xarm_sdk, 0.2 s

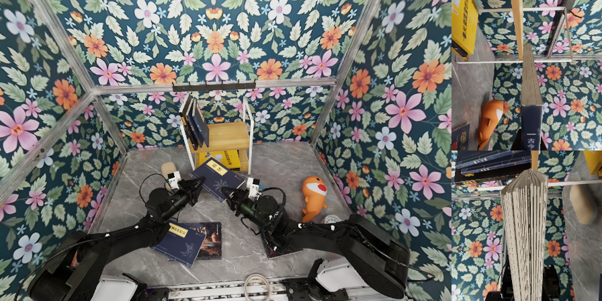R 284 -7 220, 69 73 0, 0 0 -100, 8. L 336 76 220, 70 -71 0, 0 0 100, 8. Camera -99 0 821, 70 -3 -71, -6 -100 -2
right.set_servo_cartesian([284.2, -7.1, 220.1, -89.9, 0.0, -43.4])
right.set_gripper_position(71)
left.set_servo_cartesian([336.3, 75.8, 220.2, 89.9, -0.1, 44.4])
left.set_gripper_position(70)

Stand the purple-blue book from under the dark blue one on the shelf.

right.set_servo_cartesian([282.0, -7.4, 212.2, -91.2, -0.2, -42.7])
right.set_gripper_position(218)
left.set_servo_cartesian([338.7, 74.9, 224.2, 89.3, 0.0, 44.8])
left.set_gripper_position(0)
